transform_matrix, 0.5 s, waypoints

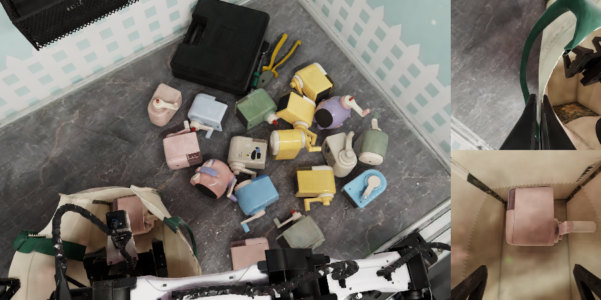R 318 124 75, 58 -16 -80, -37 -93 -8, 94. L 340 292 197, 16 -46 -87, -49 -81 34, 3. Camera 160 1 820, 29 -18 -94, -53 -85 0
right matrix: 0.731 -0.367 0.576 0.318 -0.341 -0.927 -0.159 0.124 0.592 -0.080 -0.802 0.075; gripper: 0.094
left matrix: 0.859 -0.486 0.162 0.340 -0.368 -0.805 -0.465 0.292 0.356 0.339 -0.871 0.197; gripper: 0.003

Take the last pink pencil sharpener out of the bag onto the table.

right matrix: 0.708 -0.395 0.586 0.360 -0.346 -0.917 -0.200 0.101 0.616 -0.061 -0.785 0.031; gripper: 0.095
left matrix: 0.859 -0.486 0.162 0.340 -0.368 -0.805 -0.466 0.292 0.357 0.340 -0.870 0.197; gripper: 0.000
